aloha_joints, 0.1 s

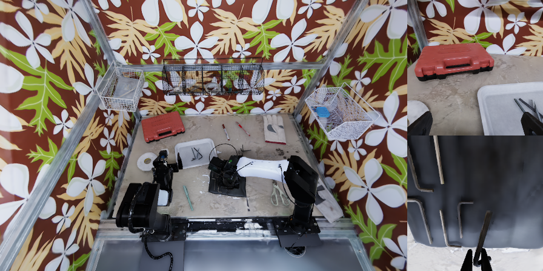R joints 58 110 77 -55 -1 68, 187 -5 46, 1 1 -100, -18 -98 -1, 7. L joints -5 85 8 67 -6 -3, 345 290 125, 98 1 -18, 2 -100 3, 94. Camera -118 114 892, 61 -1 -79, -5 -100 -2
[-0.079, 1.479, 0.140, 1.171, -0.108, -0.048, 1.00, 1.005, 1.927, 1.341, -0.959, -0.012, 1.183, 0.07]

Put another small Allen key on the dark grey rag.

[-0.079, 1.479, 0.140, 1.171, -0.108, -0.048, 1.00, 1.007, 1.977, 1.343, -0.944, -0.012, 1.186, 0.21]
